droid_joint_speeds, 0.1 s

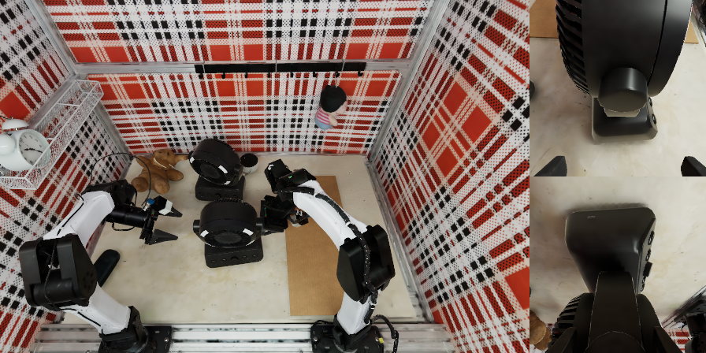R joints 29 101 88 -66 -24 116, 291 -68 170, -4 45 -89, -100 -8 0, 53. L joints 9 95 71 -78 58 102, 281 205 187, 2 -85 -53, -100 -4 2, 75. Camera -109 -80 902, 63 1 -77, 0 -100 -1

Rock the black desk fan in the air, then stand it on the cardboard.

[0.00, 0.00, 0.00, 0.00, 0.00, 0.00, 0.45, 0.00, 0.00, 0.00, 0.01, 0.00, -0.02, 0.21]
